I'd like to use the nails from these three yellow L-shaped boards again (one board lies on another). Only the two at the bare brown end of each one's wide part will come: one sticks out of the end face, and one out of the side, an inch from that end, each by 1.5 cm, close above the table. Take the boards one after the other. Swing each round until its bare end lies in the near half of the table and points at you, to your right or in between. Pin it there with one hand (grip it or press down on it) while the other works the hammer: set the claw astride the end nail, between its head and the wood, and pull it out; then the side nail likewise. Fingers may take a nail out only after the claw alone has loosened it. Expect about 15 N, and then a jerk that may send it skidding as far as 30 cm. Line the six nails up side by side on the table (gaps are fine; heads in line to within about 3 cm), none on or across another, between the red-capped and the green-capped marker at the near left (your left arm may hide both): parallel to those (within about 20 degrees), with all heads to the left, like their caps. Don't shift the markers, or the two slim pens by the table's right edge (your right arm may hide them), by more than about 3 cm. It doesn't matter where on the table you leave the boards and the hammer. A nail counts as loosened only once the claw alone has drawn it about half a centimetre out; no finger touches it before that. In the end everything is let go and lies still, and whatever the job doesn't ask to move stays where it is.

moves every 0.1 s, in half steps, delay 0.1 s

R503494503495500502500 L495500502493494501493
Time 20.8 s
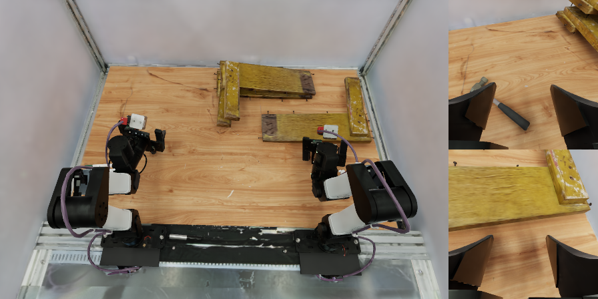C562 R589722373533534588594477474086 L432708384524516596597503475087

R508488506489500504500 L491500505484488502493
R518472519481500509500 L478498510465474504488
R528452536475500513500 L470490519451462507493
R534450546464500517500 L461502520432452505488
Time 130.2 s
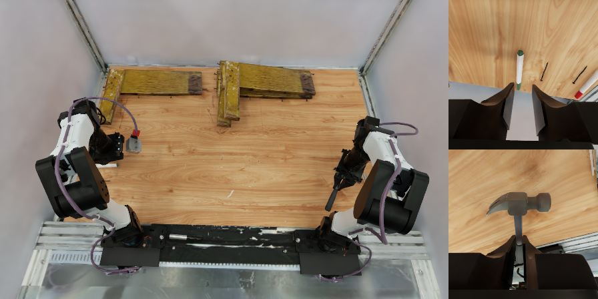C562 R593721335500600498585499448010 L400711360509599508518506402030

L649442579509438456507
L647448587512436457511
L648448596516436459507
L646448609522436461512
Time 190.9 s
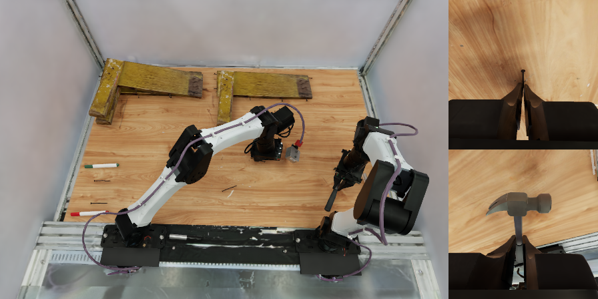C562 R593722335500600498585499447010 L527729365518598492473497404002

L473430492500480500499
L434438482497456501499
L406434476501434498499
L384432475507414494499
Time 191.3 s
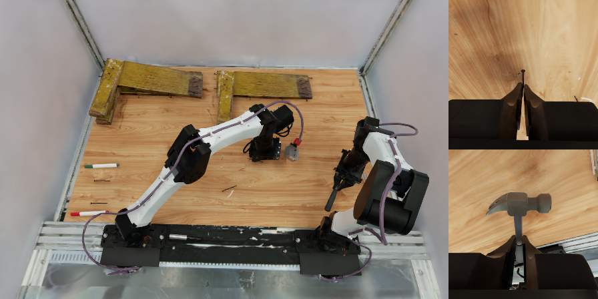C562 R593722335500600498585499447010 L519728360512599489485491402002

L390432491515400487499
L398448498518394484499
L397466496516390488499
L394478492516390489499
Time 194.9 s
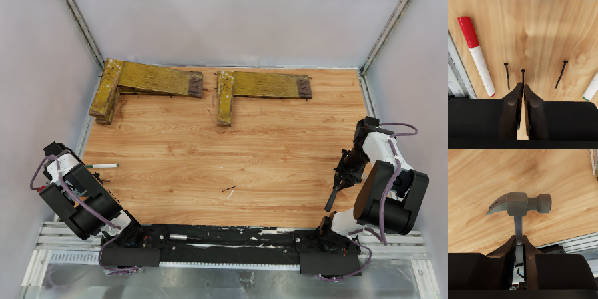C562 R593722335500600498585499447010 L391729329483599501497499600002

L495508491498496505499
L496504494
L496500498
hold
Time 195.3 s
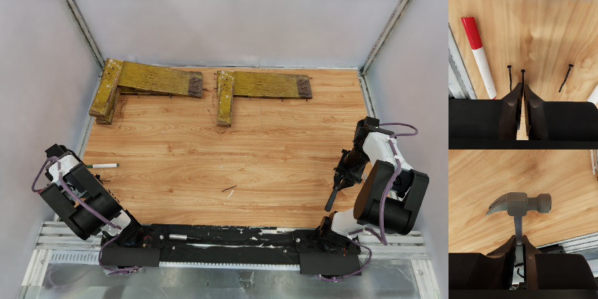C562 R593722335500600498585499447010 L391731328481598499495500600002

L497498501
hold
hold
hold
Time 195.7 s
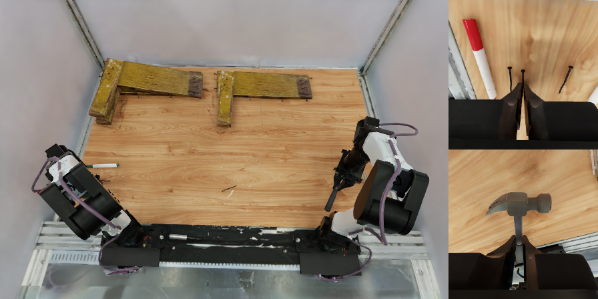C562 R593722335500600498585499447010 L390731328481598499495500600002

hold
L502498501500500500514
L502498501500500500510
L503500499501500498508
hold
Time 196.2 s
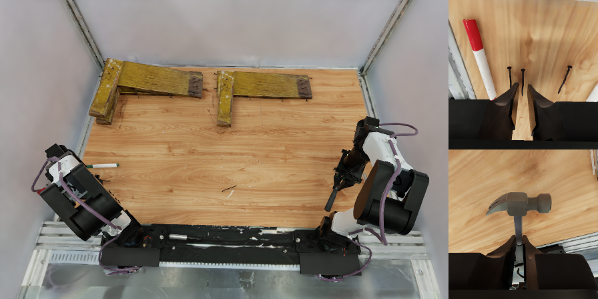C562 R593722335500600498585499447010 L390730328480598499495500600012

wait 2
L503488499
L503476499
L517454501499512497500
L529434504499522497500
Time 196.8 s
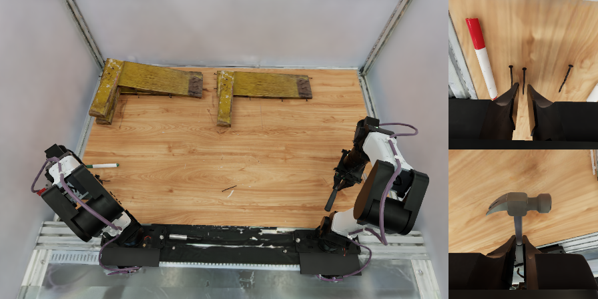C562 R593722335500600498585499447010 L391729327481598499494500600011

L559430511501546498500
L589440511500568496500
L619462507495586491505
L633476502492592488505
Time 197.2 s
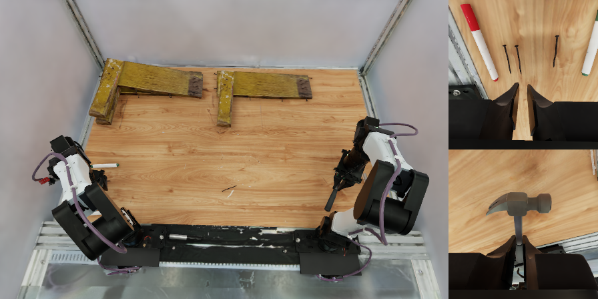C562 R593722335500600498585499447010 L400719330478597508521497598012

L637490497488594488506
L637498491486594487500
L636500490485592489500
L631502490486590492500
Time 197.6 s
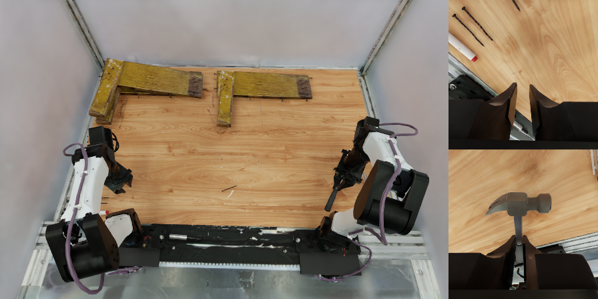C562 R593722335500600498585499447010 L420717332487598514566498575018

L630502492487590494500
L628500498487588494500
L627498504489586495506
L629492516493584495506
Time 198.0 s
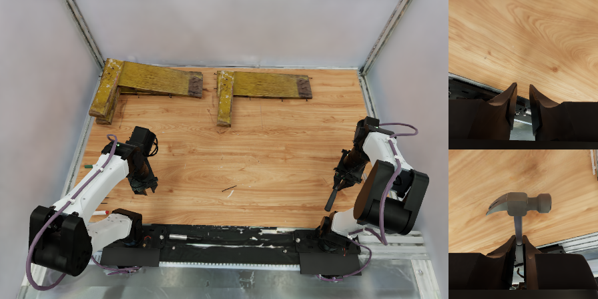C562 R593722335500600498585499447010 L438719329494599511594502534020

L634494522498586495506
L638496524499590493500
L640500525497592492500
L641500523497594492500
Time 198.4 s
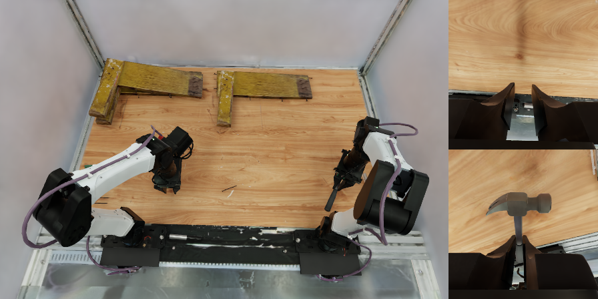C562 R593722335500600498585499447010 L456719331498600509599502490025

L642502521496596494500
L643504518496598494500
L642508515495600496506
L641512512495602498506
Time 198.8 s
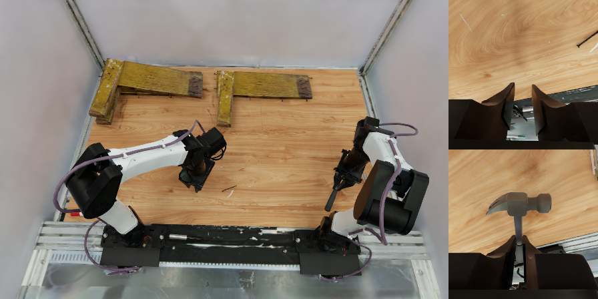C562 R593722335500600498585499447010 L476720334502600506585502447027

L634518509495600498505
L626522508495598498500
L597520504494580499500
L574516502494564499500
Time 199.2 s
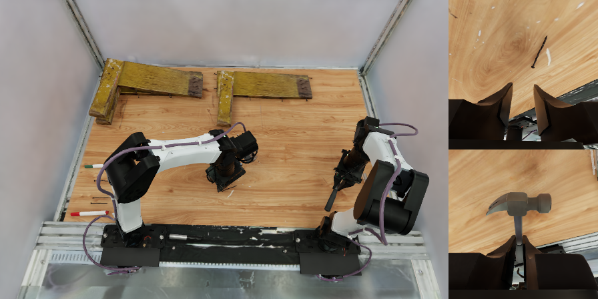C562 R593722335500600498585499447010 L494723337504600504554501416031

L543510497494542499500
L521504492494526499500
L512502488494516499500
L512502488494512499500
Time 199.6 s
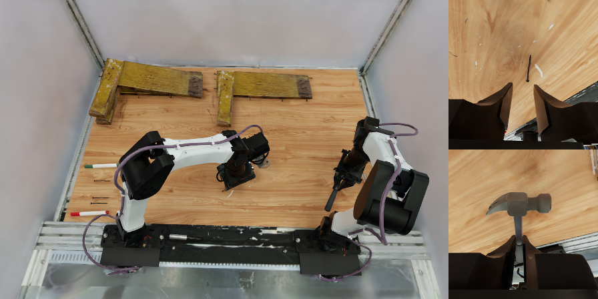C562 R593722335500600498585499447010 L498724339504600503542501409031

L512502488494510499500
L512502488494508499500
L511502490496508500500
L508502492496504500500
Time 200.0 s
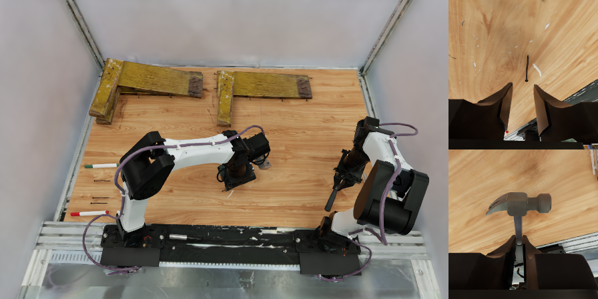C562 R593722335500600498585499447010 L499724338505600502539500408031

L502502495
hold
hold
hold
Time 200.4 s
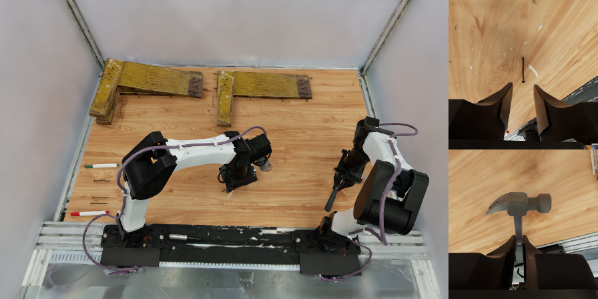C562 R593722335500600498585499447010 L499725337505600500538498407031

hold
L499506502502496501500
L499512502
L499514502502494501500
L499520502502492501500
L498524504503492499500
L498524504503492499500
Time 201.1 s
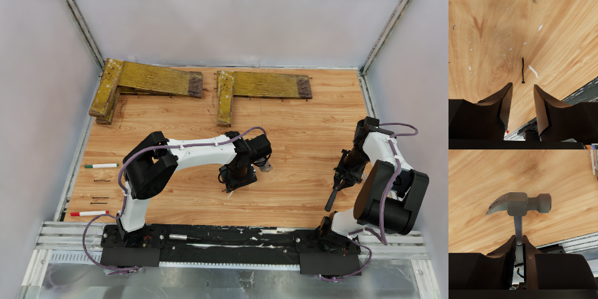C562 R593722335500600498585499447010 L499726337504600500538498408031

L497528503502492501500
L495530502502492501500
L495530502502492501500
L493530501502492501500
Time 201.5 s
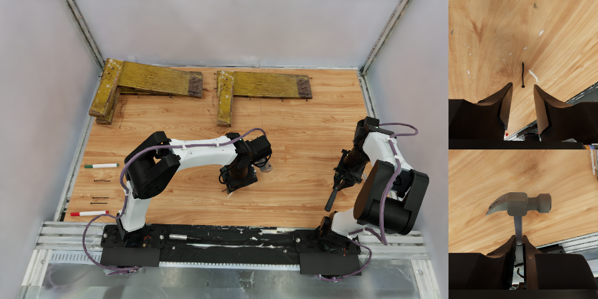C562 R593722335500600498585499447010 L499728337504600500539498408031

L495530502502494501500
L495528502502494501500
L495530502502494501500
L493530501502494501500
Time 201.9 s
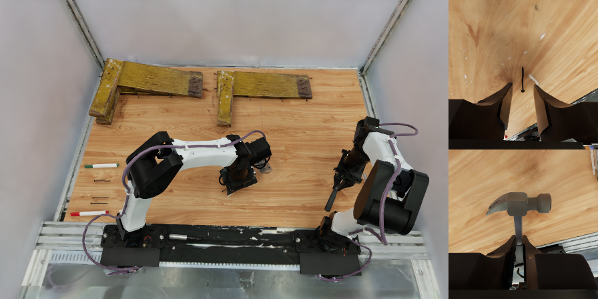C562 R593722335500600498585499447010 L500730337504600500539498408031

L495530502502494501500
L493530501502494501500
L500500500500500500500
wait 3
L500502500500500500469
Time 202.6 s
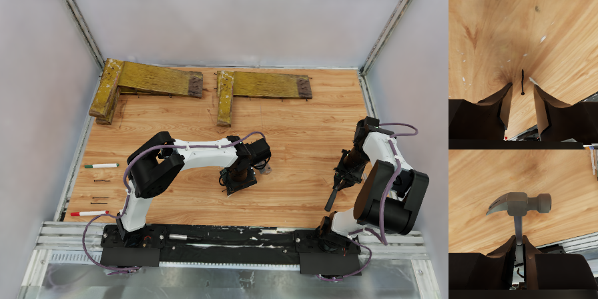C562 R593722335500600498585499447010 L500731337504600500539498408031

L500502500500500500469
L500502500500500500481
hold
hold
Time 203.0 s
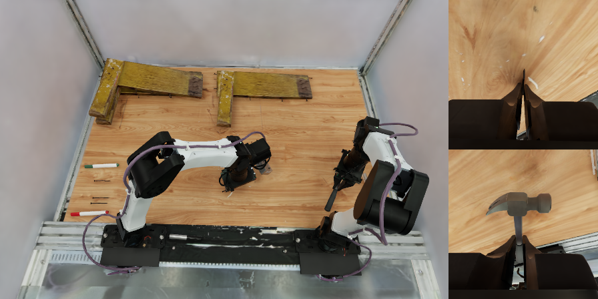C562 R593722335500600498585499447010 L500731337505600499539497408002

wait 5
L499488502
L499472502
L482448501
L464424502500502500499
L411424502500506500499
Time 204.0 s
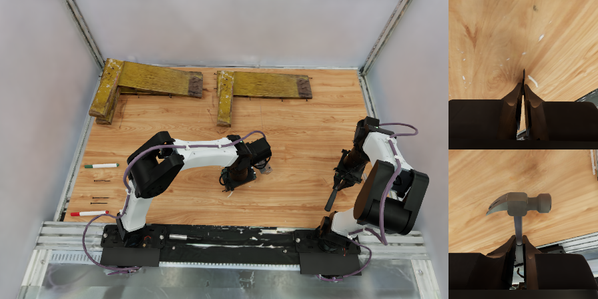C562 R593722335500600498585499447010 L499729336503600498538497408002

L369422505503510499499
L322442506503512499499
L301462504501516503499
L300480503498520504499
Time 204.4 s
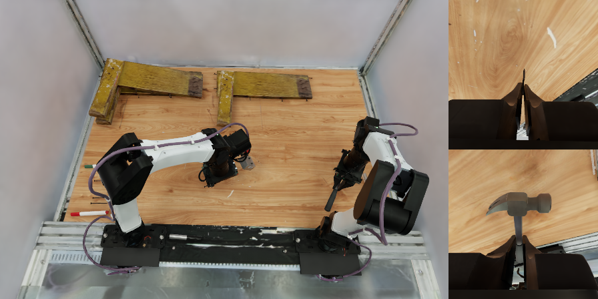C562 R593722335500600498585499447010 L476721338504600500536498407002

L303486500498524504499
L306488499498528504499
L307490495497530501499
L308492494497532503499
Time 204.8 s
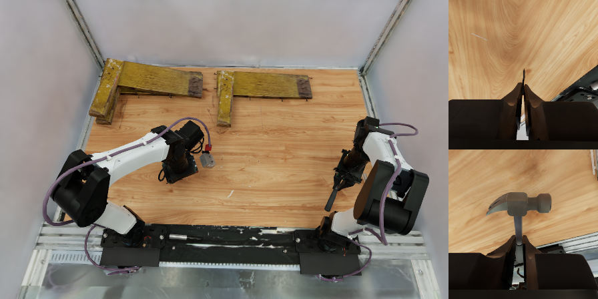C562 R593722335500600498585499447010 L445719340502600500533500406002

L310496490495536502499
L313498487495540502499
L316500486493542501499
L327502486494544499499
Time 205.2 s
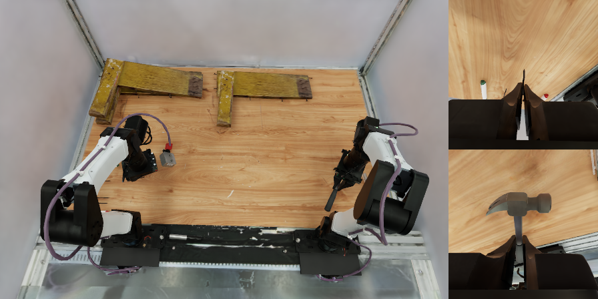C562 R593722335500600498585499447010 L413718341499600500530501405002

L334506490494546499499
L372524498495544498499
L401534511501542498499
L447546516504534500499
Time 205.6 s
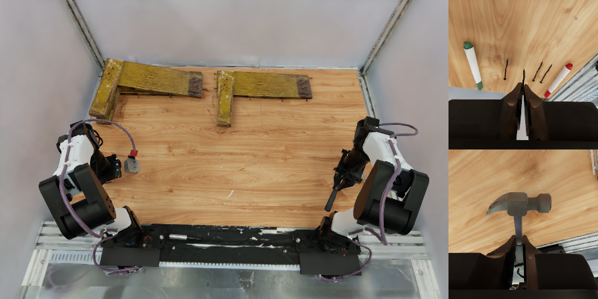C562 R593722335500600498585499447010 L389722338501600495520495402002

L475550517506526501499
L493546510504516500499
L502540501503508499499
L502526501
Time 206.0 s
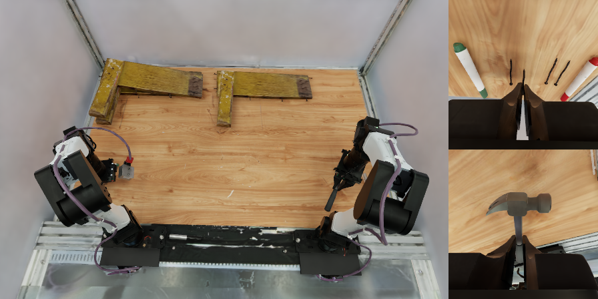C562 R593722335500600498585499447010 L386728340500600497510497401002

L503518499
L504512495
L506510492
L509508489
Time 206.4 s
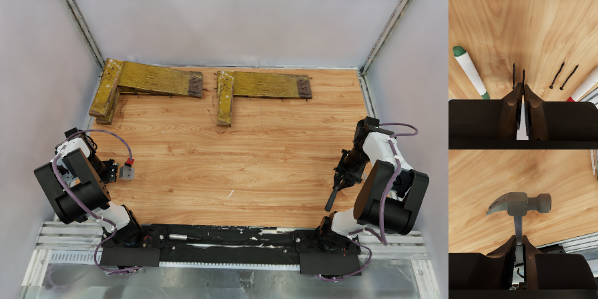C562 R593722335500600498585499447010 L385730341498600499509499400002

L509508489
L510508487
L509506489
L507504494
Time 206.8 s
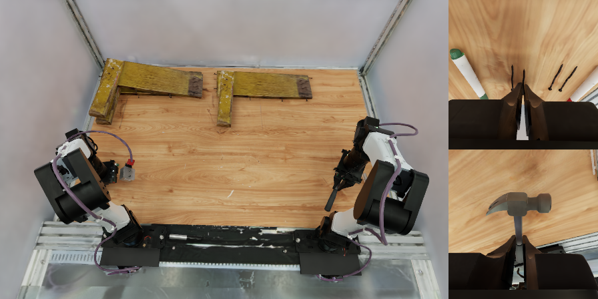C562 R593722335500600498585499447010 L386731340499600498509498400002

L505500498
hold
hold
hold
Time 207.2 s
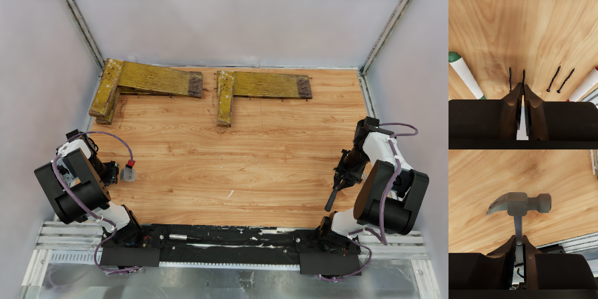C562 R593722335500600498585499447010 L386731340500600498509498400002

hold
hold
hold
L501498498500500500514
L501498498500500500510
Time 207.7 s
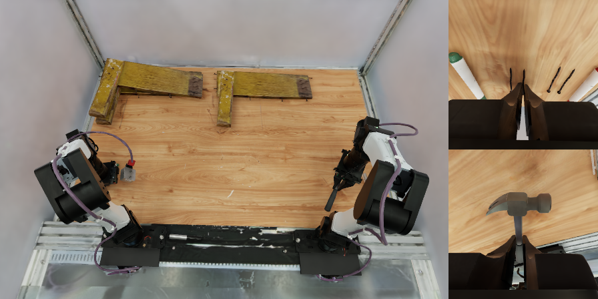C562 R593722335500600498585499447010 L386731340500600498509498400003

L501498498500500500508
hold
hold
hold
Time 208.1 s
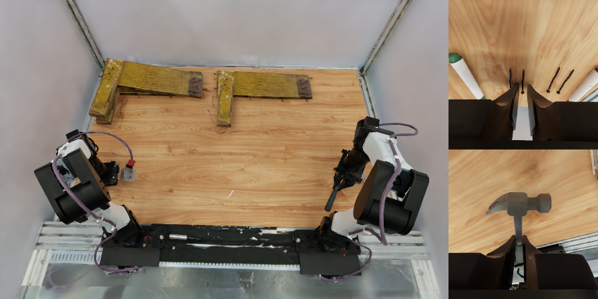C562 R593722335500600498585499447010 L386731340500600498509498400012

L500488500
L500476500
L513450515502494496507
L526428531502490495507
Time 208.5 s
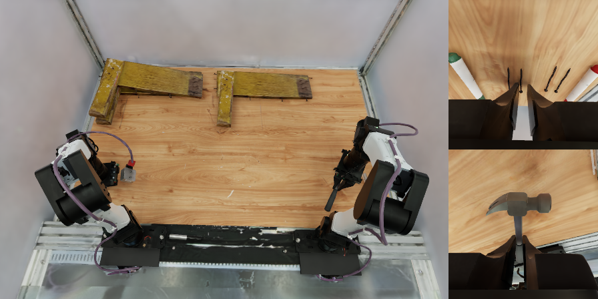C562 R593722335500600498585499447010 L387729339501600497509497400013

L556422566506476485512
L588432587508464477507
L617450596506452468511
L629466599504444460507
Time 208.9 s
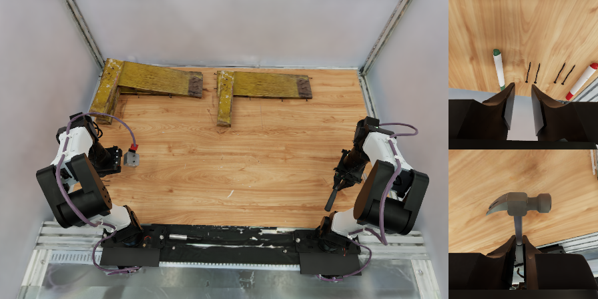C562 R593722335500600498585499447010 L397717352507600504515503401026

L631476604505438459512
L633478609509436460507
L633476620514434463511
L634476632519434462507
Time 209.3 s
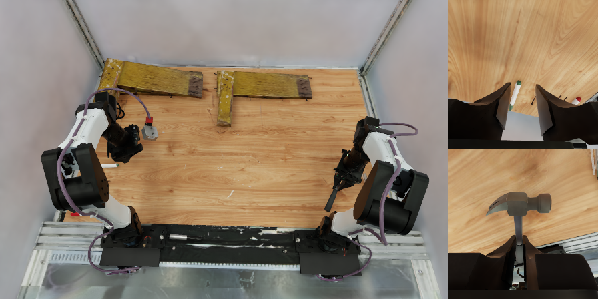C562 R593722335500600498585499447010 L416714364522597508537499407039

L632476642525434463512
L632476651529434465508
L632474655532436466511
L636472663537436466507
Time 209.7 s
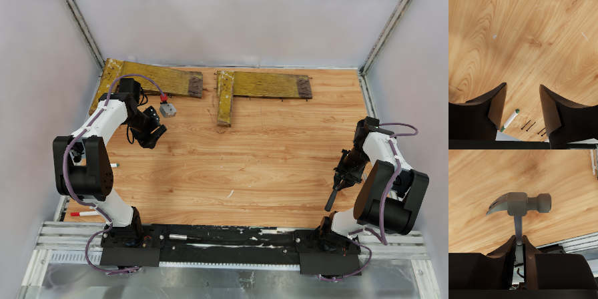C562 R593722335500600498585499447010 L436713379530593522559500419052

L634470667541436468511
L630468671543436471508
L627466677546434475512
L628462679548434475507
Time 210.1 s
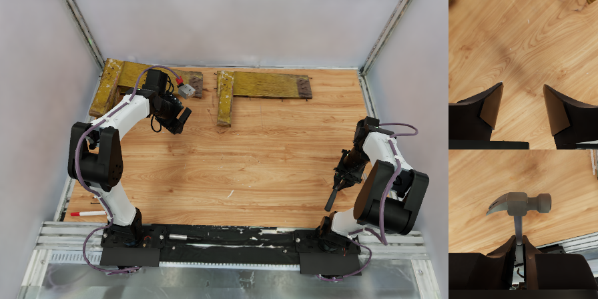C562 R593722335500600498585499447010 L456713396532586540576502435066

L628460679552434477511
L626460679554434478507
L624460675555434479512
L623460673556432481507
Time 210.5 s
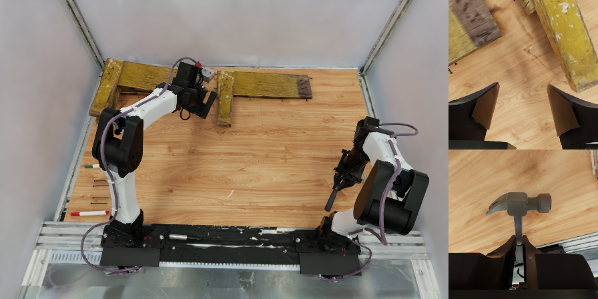C562 R593722335500600498585499447010 L476713415525576559588506454078

L615464665556434483508
L610466656556436483500
L580470625548444486500
L553472598541452487500
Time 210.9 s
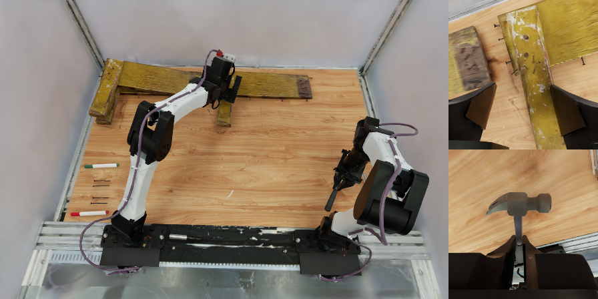C562 R593722335500600498585499447010 L496714435512563577596511476086

L520472564531464490500
L502468545524472491500
L495472531518480493500
L500472529517484492500
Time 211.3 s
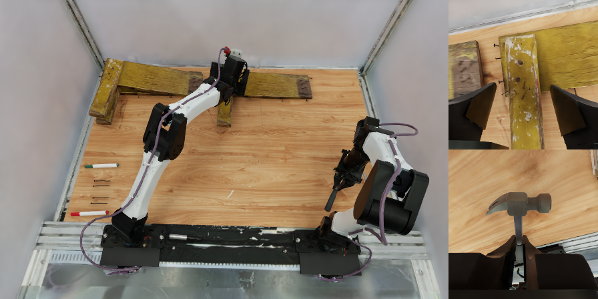C562 R593722335500600498585499447010 L498714440505558582598512486086

L504476526517486492500
L504478526515488491500
L505484522514490493500
L506488516511494494500
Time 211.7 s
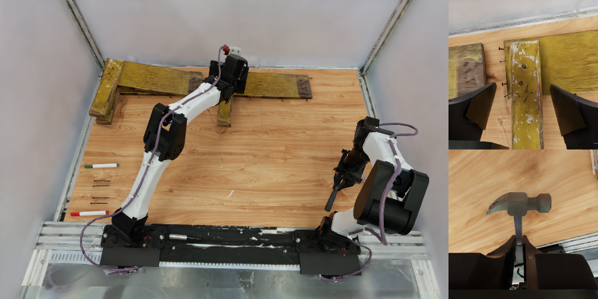C562 R593722335500600498585499447010 L498712442502555584599511491086

L507490510509496495500
L507492505506500496500
L506494501
L505500498
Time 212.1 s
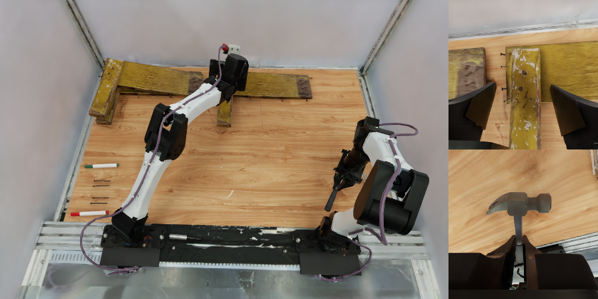C562 R593722335500600498585499447010 L499711443501551586599509493086

L502504496
L500506496
L498506495
L498506495
L498506495
L498504495
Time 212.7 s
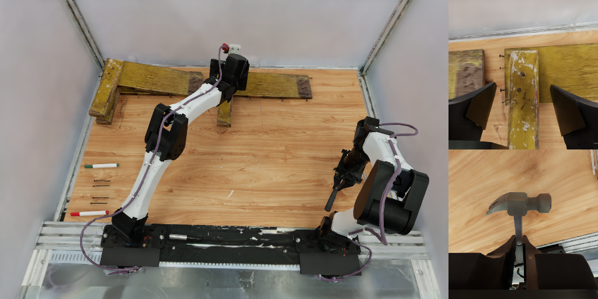C562 R593722335500600498585499447010 L499711443501550586599509493086

hold
hold
L500494500
L500492500
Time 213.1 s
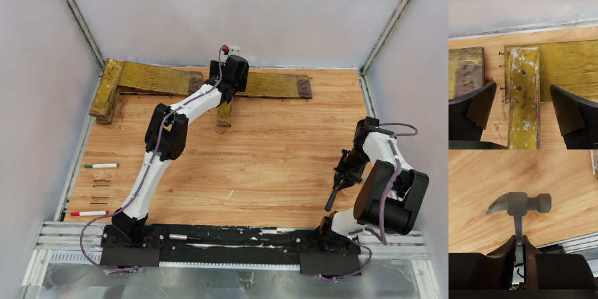C562 R593722335500600498585499447010 L499712443501551586599509493086

L500492500
L500492500
L500492500
L499492502
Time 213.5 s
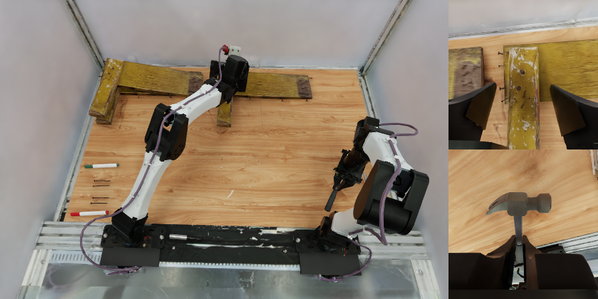C562 R593722335500600498585499447010 L499712443502551586599509492086

L497502501500498500500
L497514503500496500500
L497526503
L497540503
L497552503
L498560504
L499558506
L500560509
